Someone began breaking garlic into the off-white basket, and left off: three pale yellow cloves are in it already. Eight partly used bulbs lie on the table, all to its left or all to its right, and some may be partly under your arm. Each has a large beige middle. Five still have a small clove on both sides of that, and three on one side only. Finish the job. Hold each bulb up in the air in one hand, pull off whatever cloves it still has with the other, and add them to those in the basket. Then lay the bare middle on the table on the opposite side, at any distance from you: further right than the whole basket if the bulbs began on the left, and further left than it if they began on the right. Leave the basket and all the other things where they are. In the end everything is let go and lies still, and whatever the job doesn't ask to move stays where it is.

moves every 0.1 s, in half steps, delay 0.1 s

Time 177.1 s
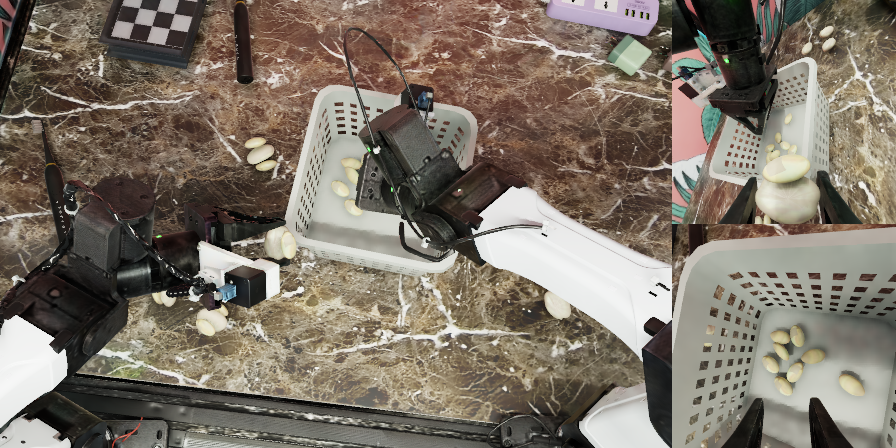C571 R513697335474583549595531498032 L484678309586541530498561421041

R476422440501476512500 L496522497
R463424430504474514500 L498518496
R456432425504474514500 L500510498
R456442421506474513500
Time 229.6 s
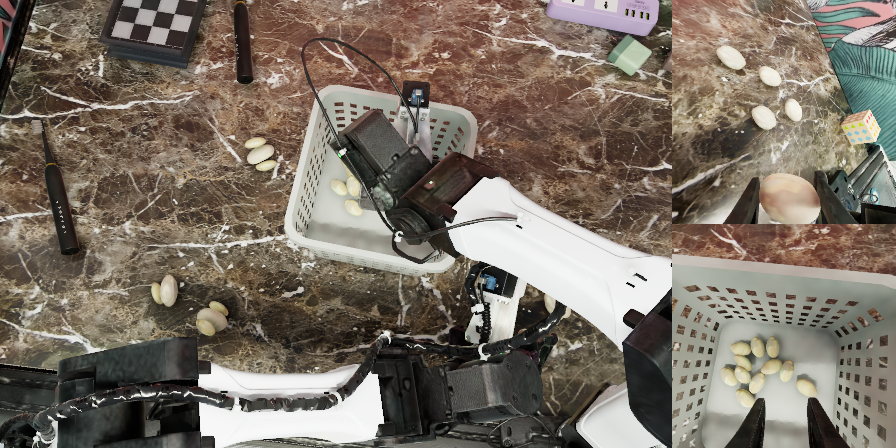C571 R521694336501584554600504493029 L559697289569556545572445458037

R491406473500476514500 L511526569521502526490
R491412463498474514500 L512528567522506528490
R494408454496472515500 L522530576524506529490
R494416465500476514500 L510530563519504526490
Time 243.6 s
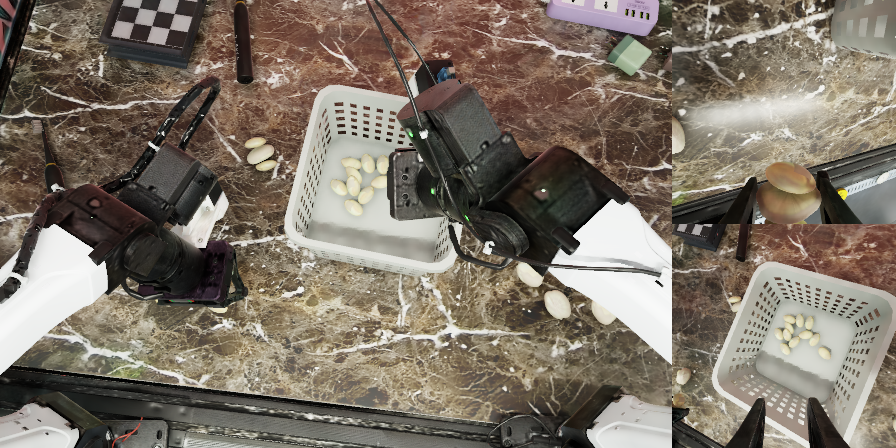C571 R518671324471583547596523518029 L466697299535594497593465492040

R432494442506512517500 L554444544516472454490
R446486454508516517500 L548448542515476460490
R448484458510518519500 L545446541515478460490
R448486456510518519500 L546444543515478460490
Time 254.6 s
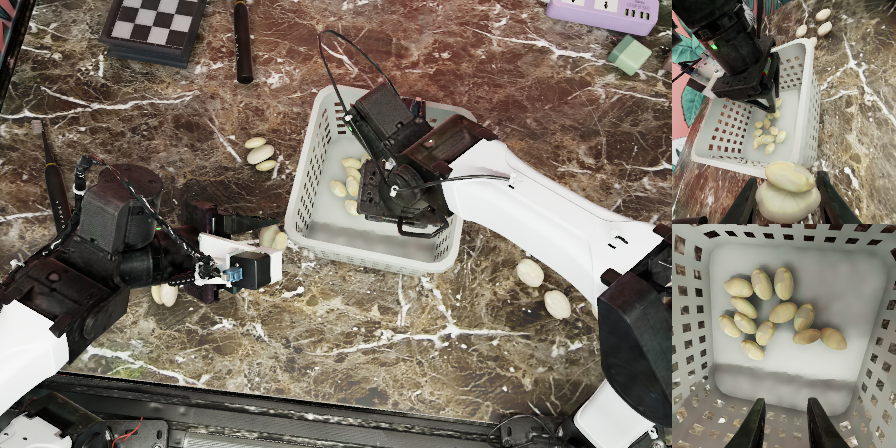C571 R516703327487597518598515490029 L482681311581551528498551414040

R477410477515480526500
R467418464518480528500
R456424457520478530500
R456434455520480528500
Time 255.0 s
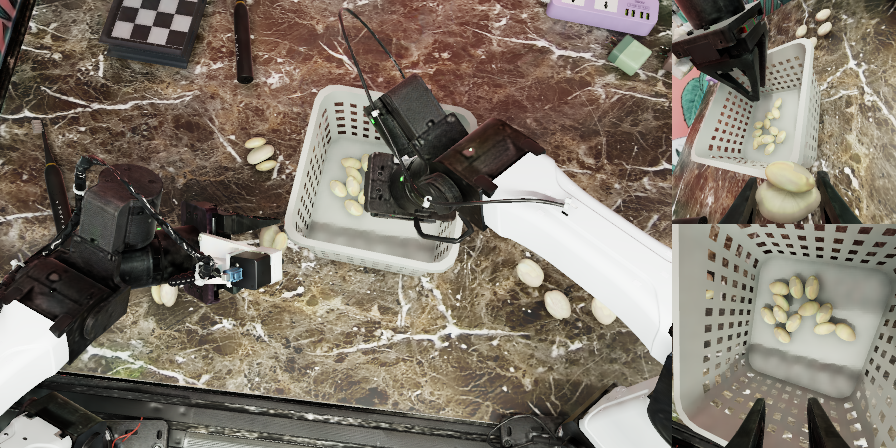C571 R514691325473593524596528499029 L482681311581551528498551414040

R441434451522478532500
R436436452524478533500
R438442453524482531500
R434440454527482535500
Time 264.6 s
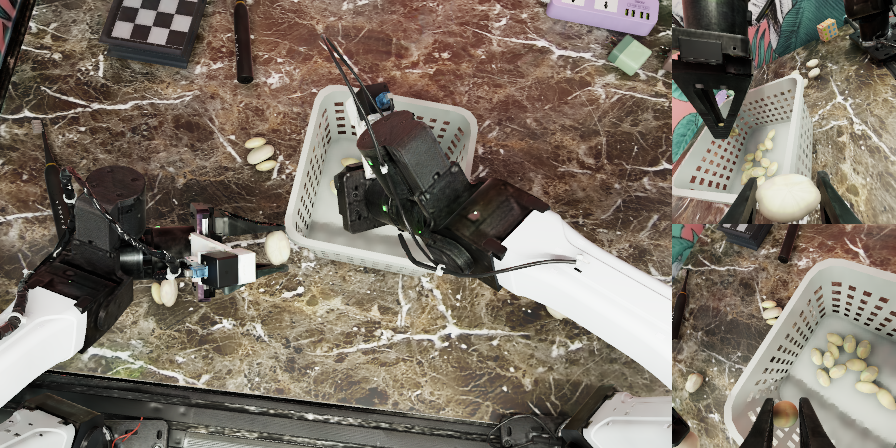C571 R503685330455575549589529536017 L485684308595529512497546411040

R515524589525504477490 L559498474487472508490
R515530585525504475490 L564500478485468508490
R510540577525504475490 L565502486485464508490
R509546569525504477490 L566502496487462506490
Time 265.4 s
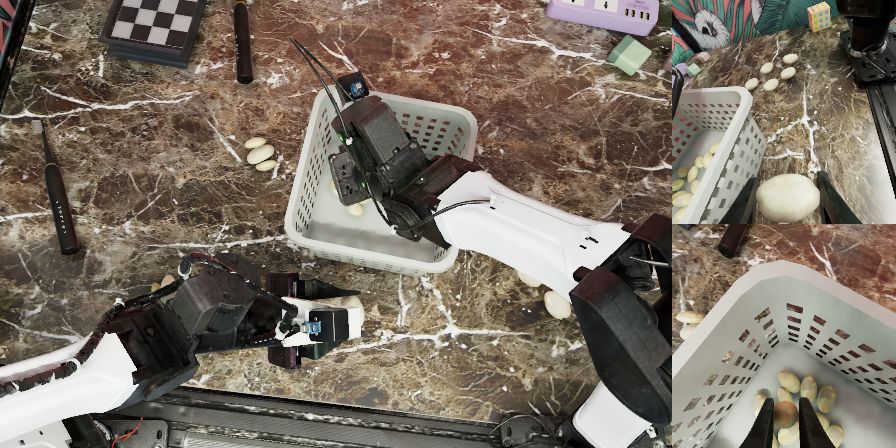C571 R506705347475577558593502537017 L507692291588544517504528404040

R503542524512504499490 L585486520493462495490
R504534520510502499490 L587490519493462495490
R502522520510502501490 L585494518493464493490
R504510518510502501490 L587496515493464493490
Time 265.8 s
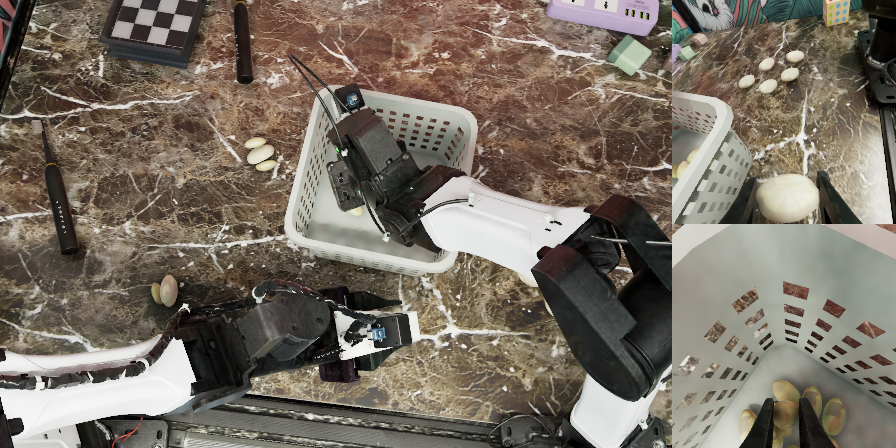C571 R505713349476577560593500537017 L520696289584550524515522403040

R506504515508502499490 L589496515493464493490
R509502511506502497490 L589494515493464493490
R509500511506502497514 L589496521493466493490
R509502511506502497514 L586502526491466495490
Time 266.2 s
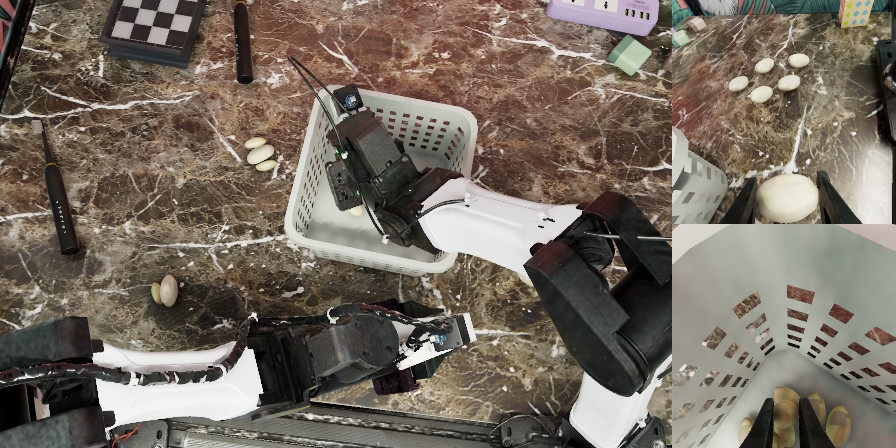C571 R505713350475575561593500537017 L534700288580552530526516405040

R509502511504504498511 L582508526492468497490
R511484505 L577510537490468501490
R512464499 L574508545490468501490
R509448495 L569506554490468503490
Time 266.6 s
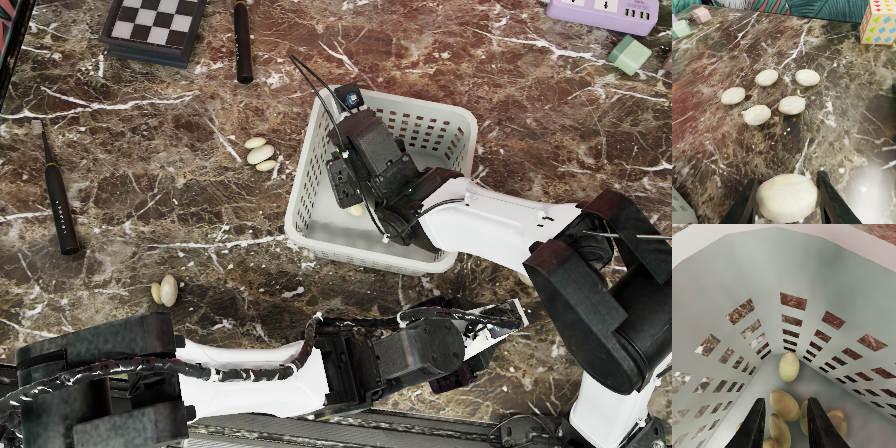C571 R505713351477575562593499536029 L548703291577553536537509408040

R507416491500498502500 L559516555490470503490
R503386492 L550528558489470505490
R501374492503496506500 L540536562489470507490
R506378481499494506500 L522542548491472507490
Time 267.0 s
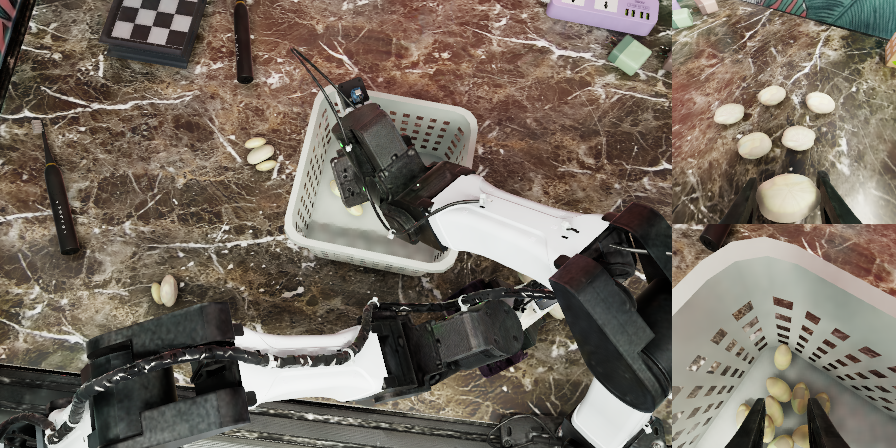C571 R507706349478576561593498536029 L559705298573556541547502412040

R512392466493492505500 L508544531495474507490
R517406456488490503500 L500542518497476504490
R521412445488488503500 L500532514499482504490
R525414438488488503500 L502522514502486504490
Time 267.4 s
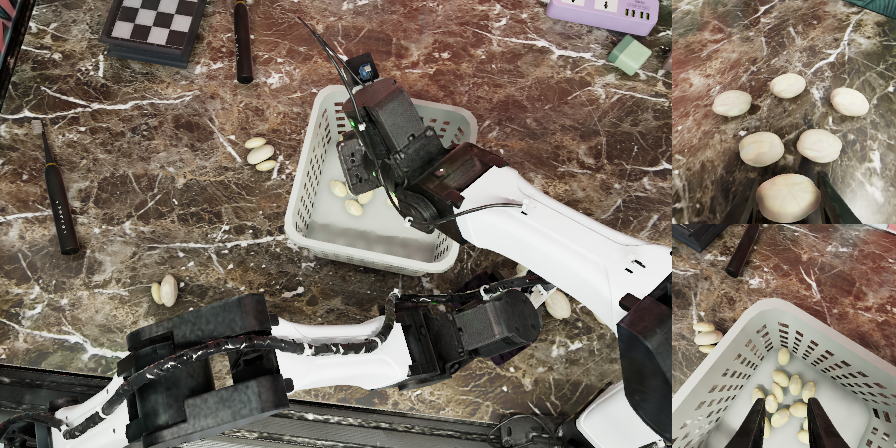C571 R509691346475576560592500538029 L561714302566561544556499417040

R528418434489488505500 L501512512504490503490
R528422432489488505500 L503504510506492503490
R528432434489490505500 L503502510506492503490
R525442438491490505500 L505500509506492503490
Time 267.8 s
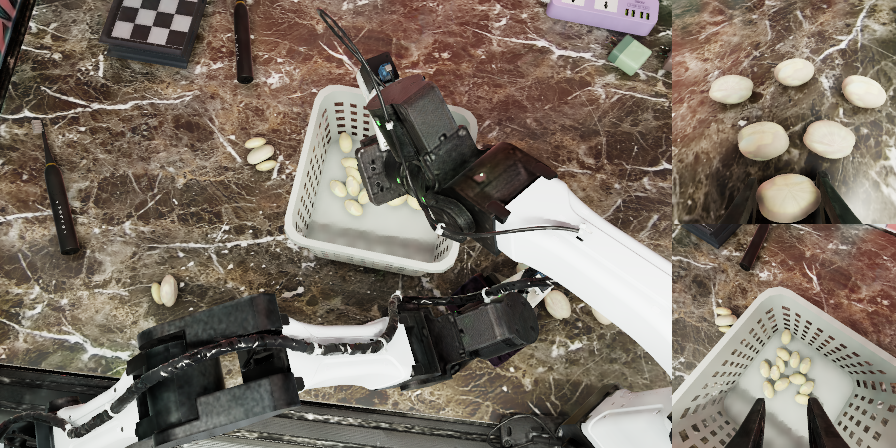C571 R513682338472578556591503542029 L560717302565562544558498418040

R521450445493490505500 L503500510506494503490
R513458460495492505500 L503500510506494503490
R512462464495492505500 L501500508506494503515
R510466468495494505500 L503500506506494503515
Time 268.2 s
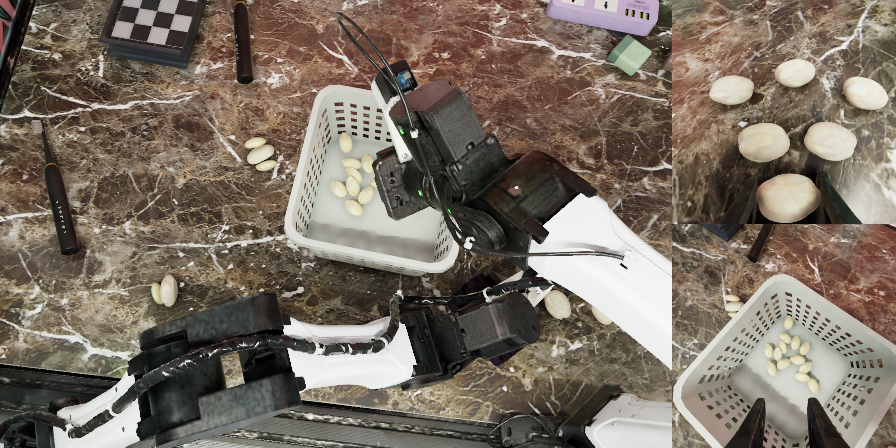C571 R516677332470580552590505544029 L560717302564562545558498419041

R510462470495494507500 L503500508506494503514
R509458473497494508500 L501500508506496503500
R507458475499494508500
R505458475499494508500
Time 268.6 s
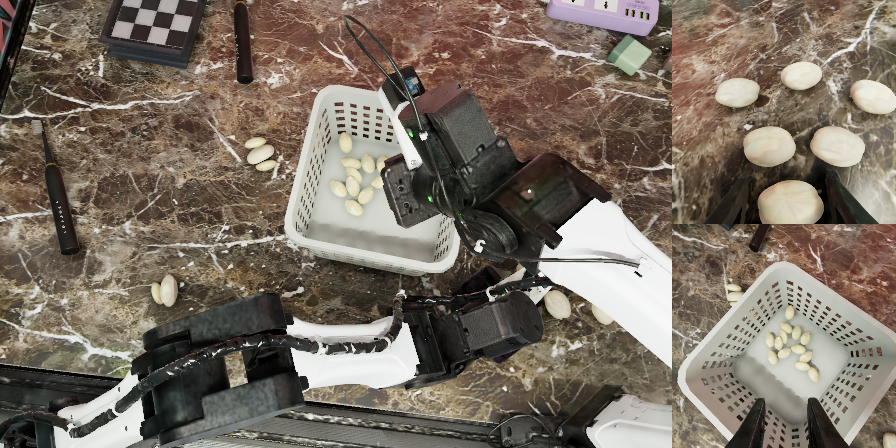C571 R518676329470582549589506545029 L560717304563562547560500420054

R505458475499494508500
R503460477499494508500
R502462484501494508500
R499464488501496508500
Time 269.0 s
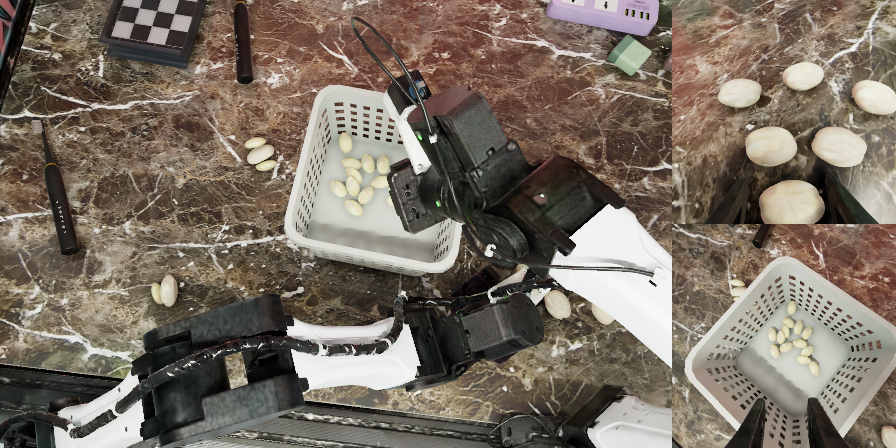C571 R519675326468582547588507547029 L560717304562562548560502420054

R499466490503496508500
R497466490503496508500
R497466490503496508500
R497470492503498506500
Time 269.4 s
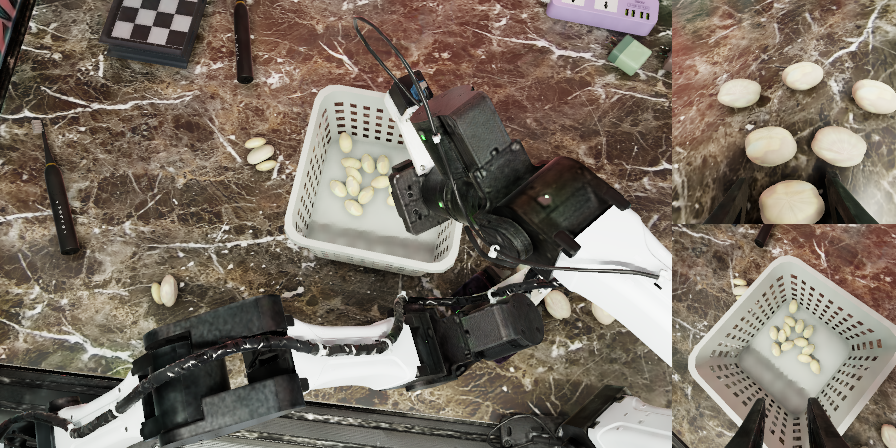C571 R519674326467582547588508547029 L560717304562562548560502420054

R498482496
R500496498
R500504498
R500504498
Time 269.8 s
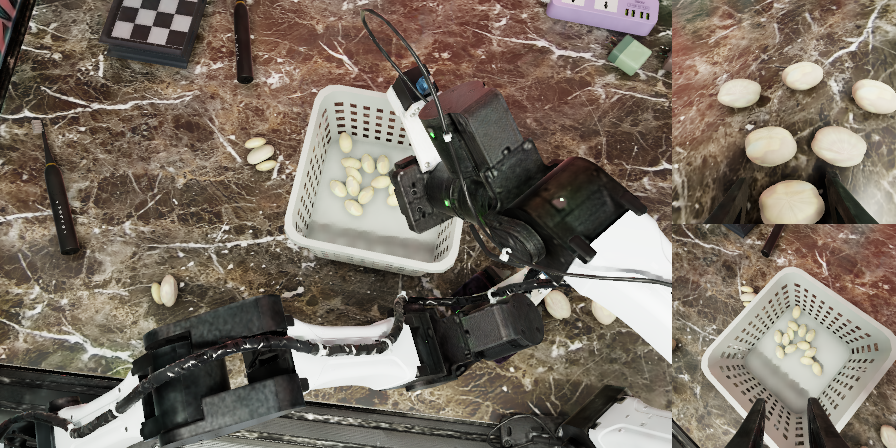C571 R519670325465580548587510548029 L560717304562562548560502420054

hold
hold
hold
L496468497
L491436493498502502500
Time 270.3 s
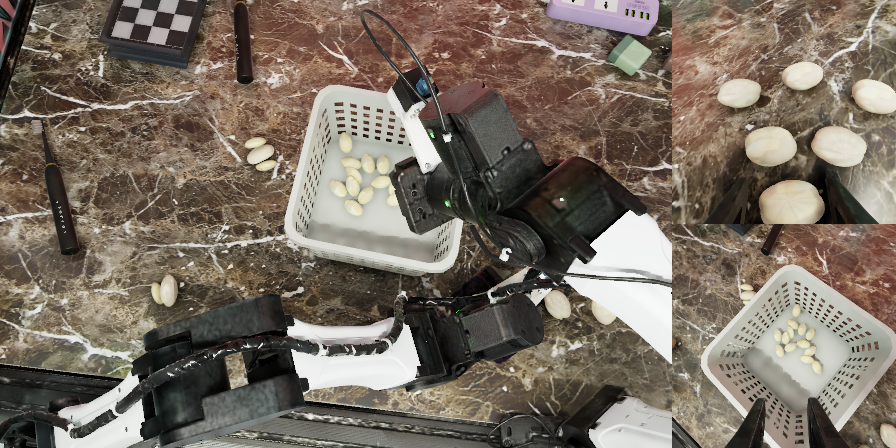C571 R519670325465581548587510548029 L560717304562562548560502420054

L469422482497506504500
L452402470498510502500
L439396461498512500500
L450428468498510502500
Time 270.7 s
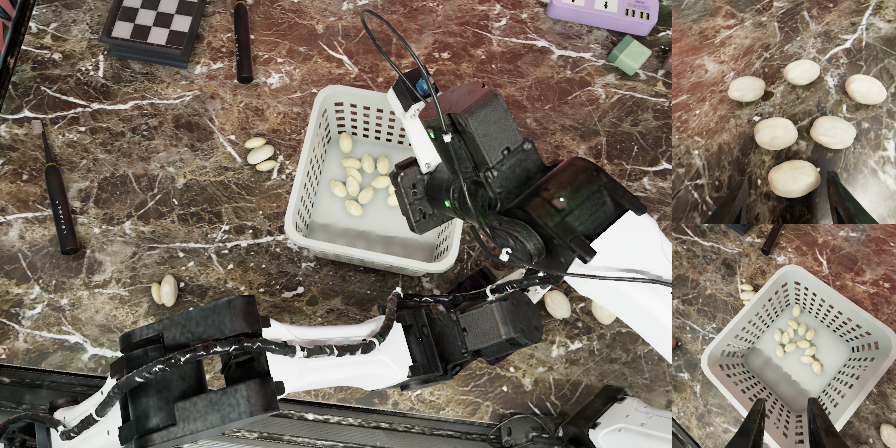C571 R519670325465581548587510548029 L556710301561565546558503419054

L441464465499510506500
L425490461497510510500
L404498454496512513500
L433478466497510506500
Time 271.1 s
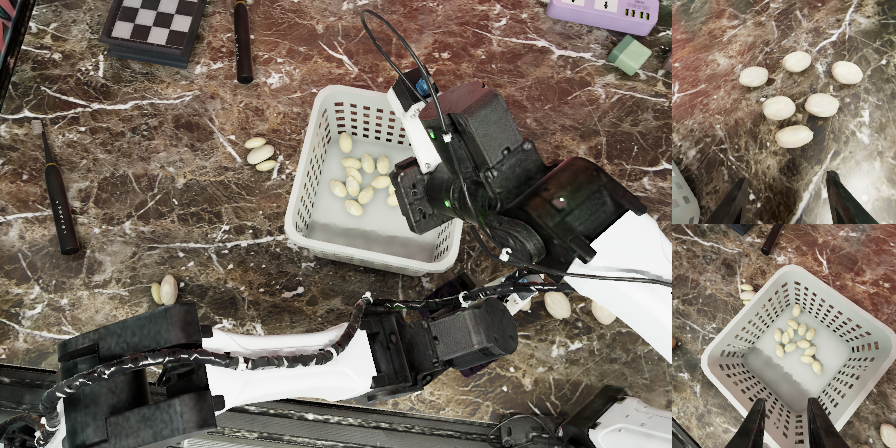C571 R519670325465581548587510548029 L547706296560568542554504416054

L438466475498510500500
L431472480498510500500
L405486478499512506500
L429484483498510502500
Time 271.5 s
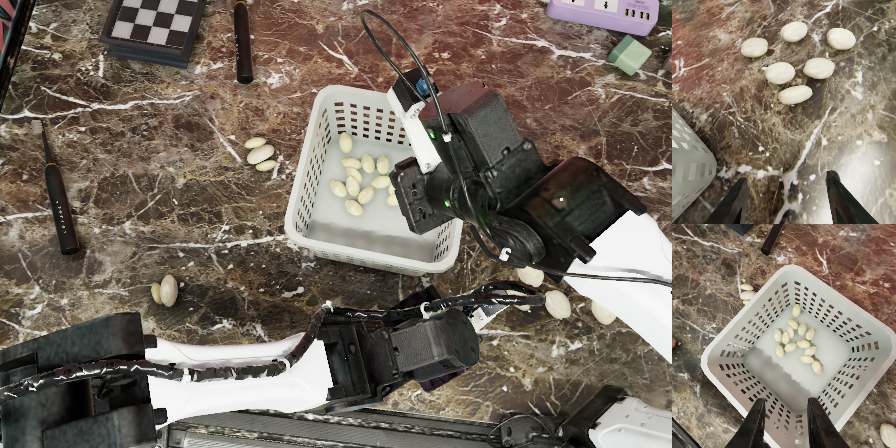C571 R519670325465581547587510548029 L536705291559571538549505413054

L429482499498510502500
L422486508498510502500
L403494510497512506500
L426492505499510504500
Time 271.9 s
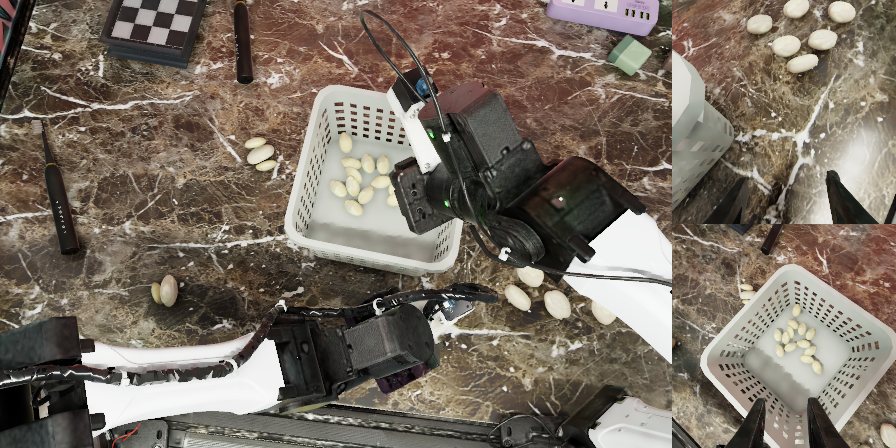C571 R519670325465581547587510548029 L525704291559573534545505411054

L430492505499512504500
L424498505497514504500
L403504512495514509500
L424498507497512506500
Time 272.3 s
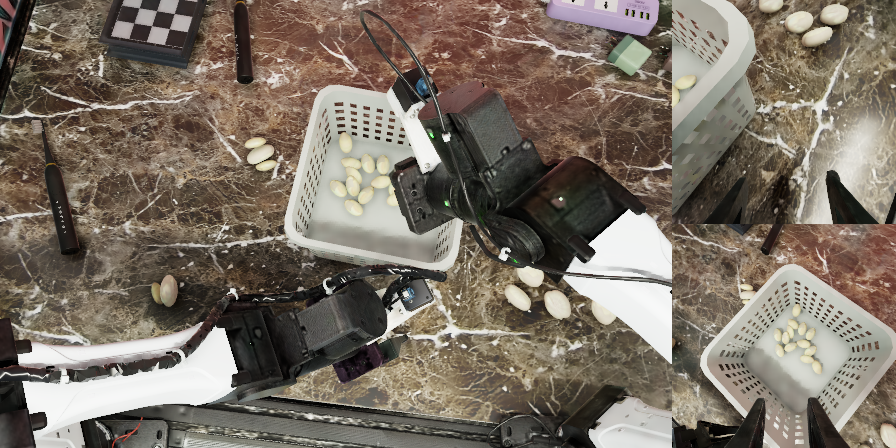C571 R519670325465581547587510548029 L511704295558576531541506409054

L428498503497514504500
L424504501497518506500
L404510504495518509500
L426506501497514506500
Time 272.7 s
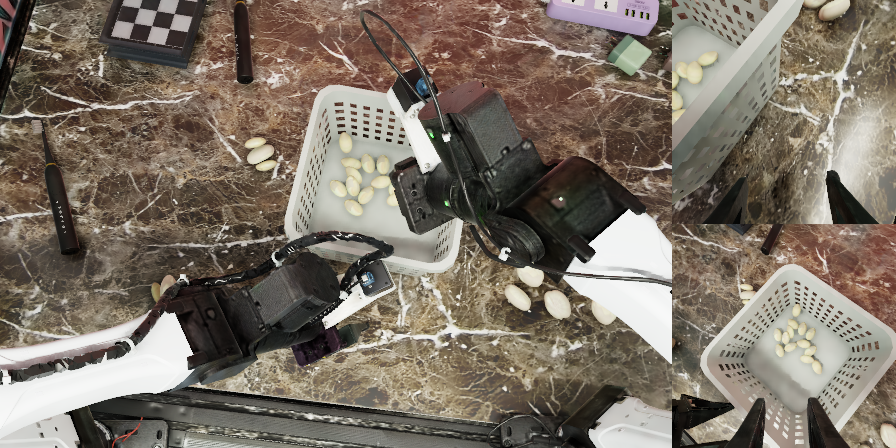C571 R519670325465581547587510548029 L502704298557577528538506408054

L429506495495518505500
L423508494495520507500
L405510498493520507500
L426508491495516505500
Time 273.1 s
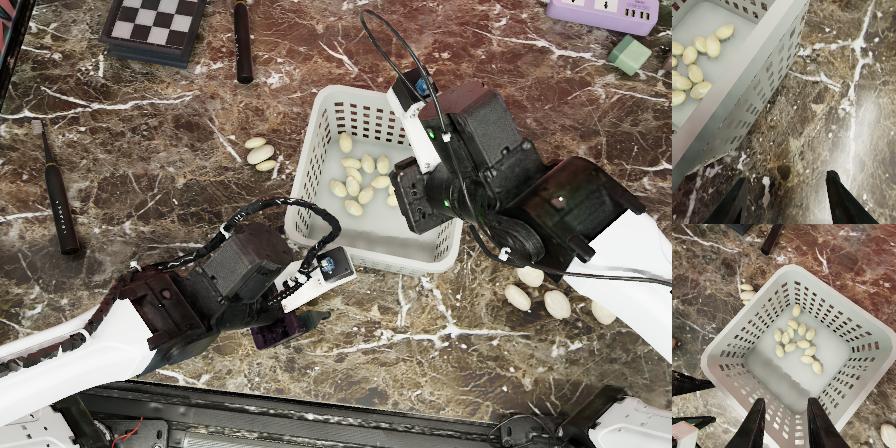C571 R519670325465581547587510548029 L491704301555579525534506406054

L429508483493520505500
L425510479493522507500
L407510485491522507500
L429508481493518505500
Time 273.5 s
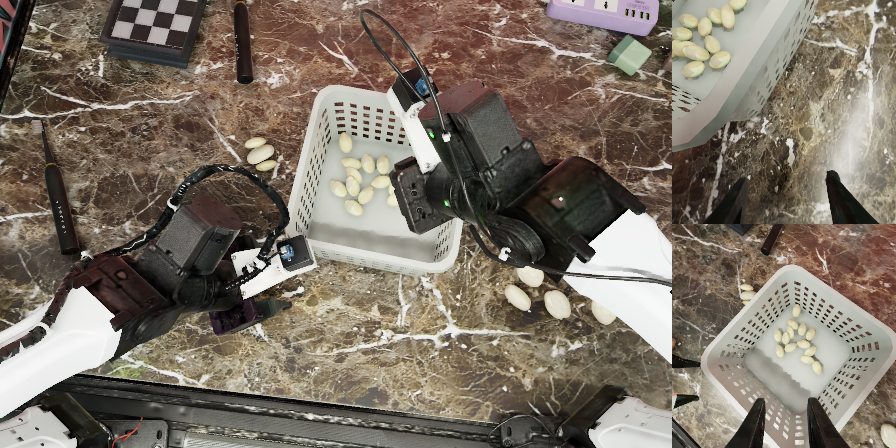C571 R519670325465581548587510548029 L479704305554581522529506405054

L430510472492522503500
L428506471492524503500
L412504475490522503500
L436502472492520501500
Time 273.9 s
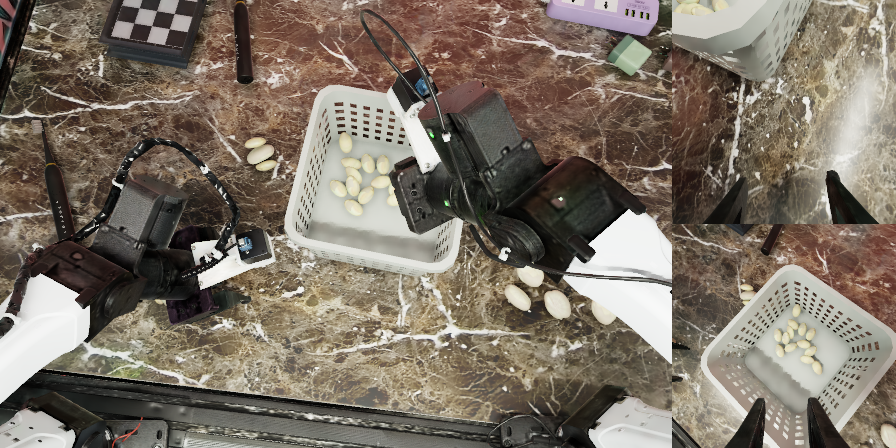C571 R519670325465581548587510548029 L466706306551584518525505403054

L442496471494524501500
L439490477494526499500
L427488483494524499500
L445492479494522499500
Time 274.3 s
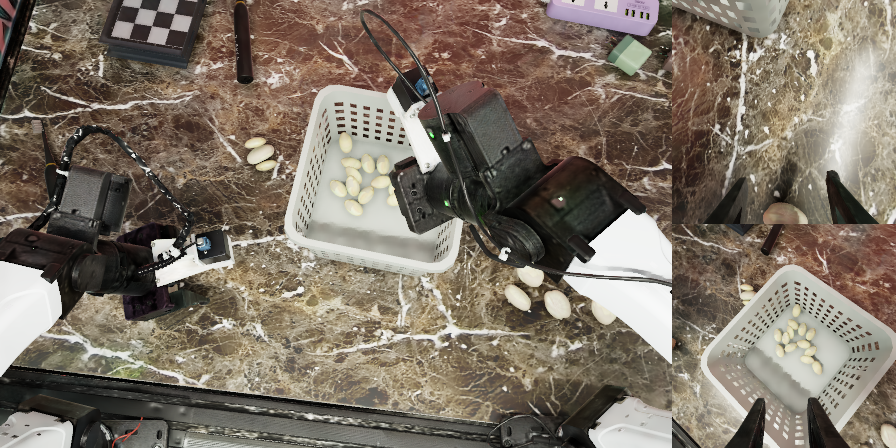C571 R519670325465581548587510548029 L454706307549586513520504402054

L458494469492524497500
L466492468492522497500
L465490474491518495500
L471490477493516495500
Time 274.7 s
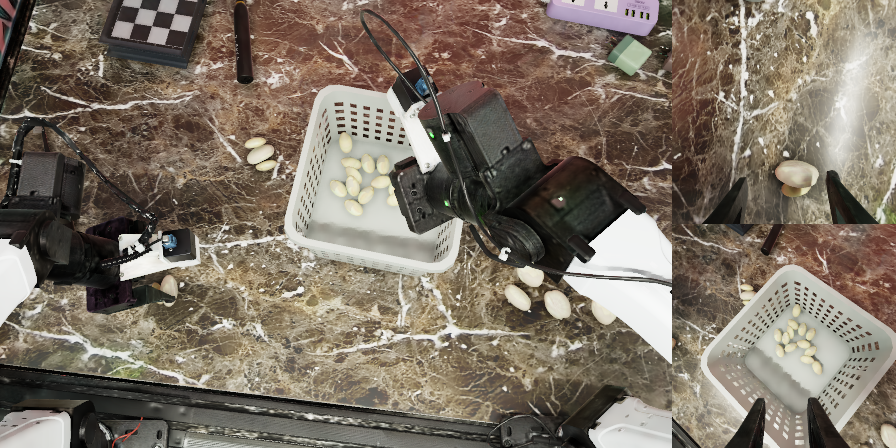C571 R519670325465581548587510548029 L444706307547588508512503401054

L481490474493516495500
L497498474493512495500
L507504475493508493500
L511508476493504493500
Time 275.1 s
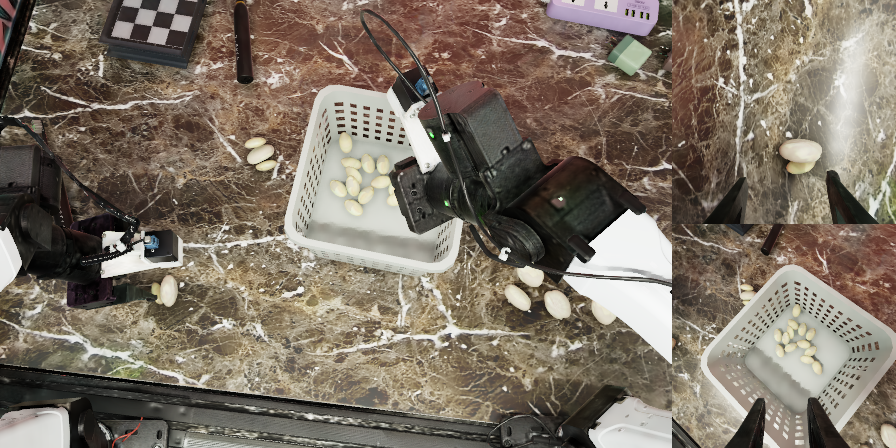C571 R519670325465581548587510548029 L440706307547588505506503400054

L513512478493502493500
L515516478493500493500
L515518476493500493500
L515512476491500493500
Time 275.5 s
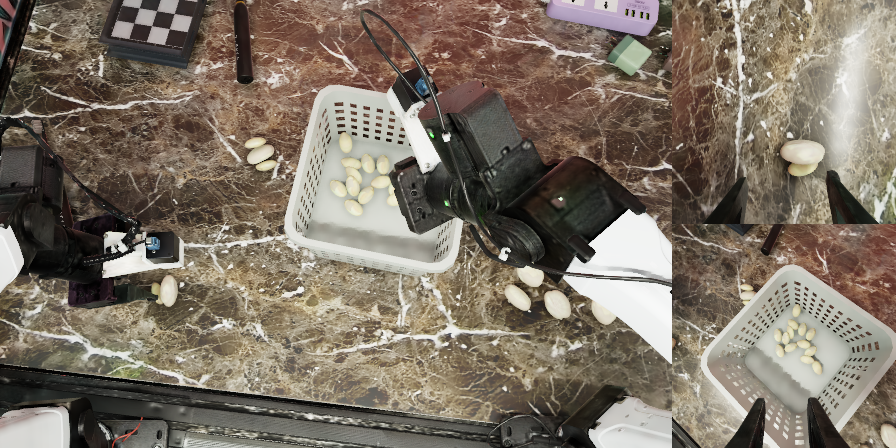C571 R519670325465581548587510548029 L440708307547588505505503400054

L513506476491498493500
L511504476493498493500
L511502476491498493500
L511502474491498493500
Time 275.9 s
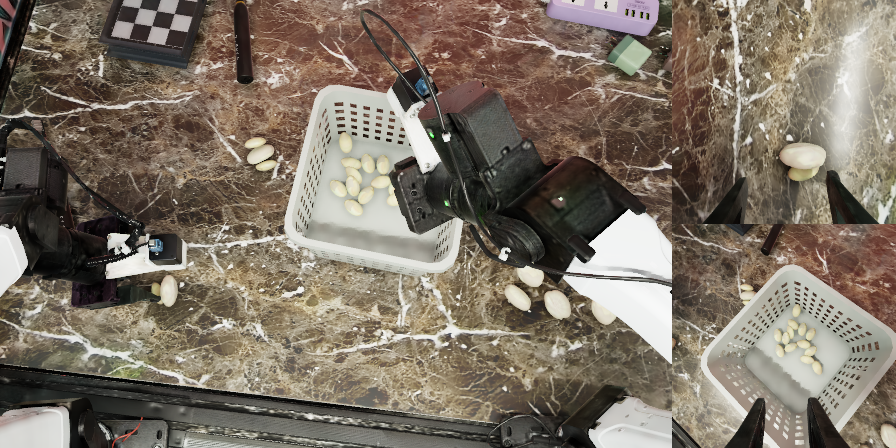C571 R519670325465581548587510548029 L441709307547588505504503400054

L509500479493498493500
L508498481493498495500
L506496487
L503494494
